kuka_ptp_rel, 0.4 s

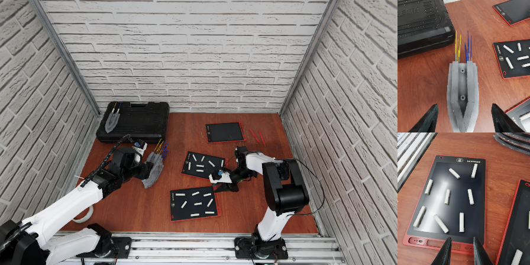R joints 9 99 51 -48 -50 -98, 230 -140 64, -19 74 -65, 97 24 -1, 25. L joints -26 63 41 -21 -6 -5, 297 173 161, 69 -23 -69, -32 -95 0, 63. Camera -134 -58 910, 63 0 -78, 0 -100 1

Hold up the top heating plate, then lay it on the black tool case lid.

R: PTP_REL {A1 3.66, A2 1.24, A3 -3.82, A4 9.22, A5 -0.22, A6 5.53}
R: GRIP(23.7)
L: PTP_REL {A1 0.86, A2 5.32, A3 -3.86, A4 10.80, A5 0.21, A6 0.95}
L: GRIP(57.0)
